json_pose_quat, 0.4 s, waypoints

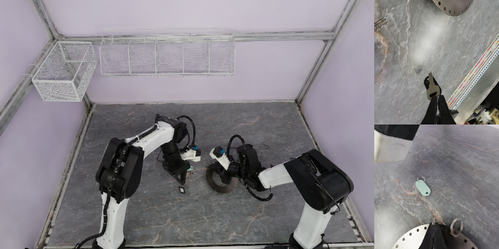R 328 -49 44, 38 78 -50, 88 -48 -7, 2. L 252 76 86, -45 -26 -85, -65 -55 52, 2. Camera -119 62 871, 64 -1 -77, -2 -100 0
{"right": {"position": [0.328, -0.049, 0.044], "rotation": [0.282, -0.753, -0.427, -0.415], "gripper": 0.002}, "left": {"position": [0.252, 0.076, 0.086], "rotation": [0.224, 0.868, -0.415, -0.154], "gripper": 0.002}}

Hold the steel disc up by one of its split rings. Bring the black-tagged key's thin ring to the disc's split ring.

{"right": {"position": [0.295, -0.006, 0.067], "rotation": [0.399, -0.604, -0.552, -0.414], "gripper": 0.000}, "left": {"position": [0.250, 0.079, 0.083], "rotation": [0.218, 0.931, -0.226, -0.189], "gripper": 0.000}}
